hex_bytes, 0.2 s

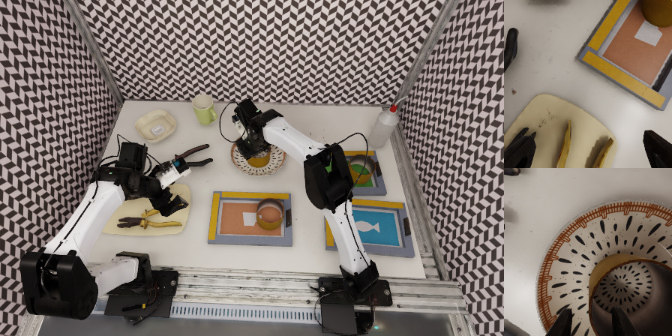R -15 842 623, -20 94 29, 84 0 55, 31. L -227 788 431, 48 83 30, 54 -1 -84, 88. Camera 926, -1 84 55, 100 1 0

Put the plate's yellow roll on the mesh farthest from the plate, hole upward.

7F87FF8BD800808800A37800800800800800800009
